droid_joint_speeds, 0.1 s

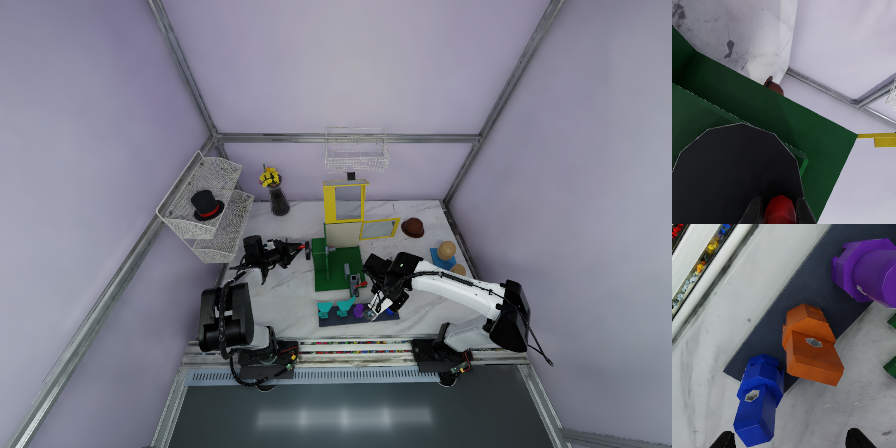R joints 55 83 67 -74 0 -76, 135 -104 130, -1 -1 -100, 75 67 -1, 51. L joints 10 83 34 16 59 -84, 348 216 153, 57 -78 -27, 47 4 88, 16. Camera -126 80 892, 62 -2 -78, -2 -100 1

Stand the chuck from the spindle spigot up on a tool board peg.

[0.09, 0.13, 0.16, -0.04, 0.00, 0.49, 0.45, 0.00, 0.00, 0.00, 0.00, 0.00, 0.00, 0.99]
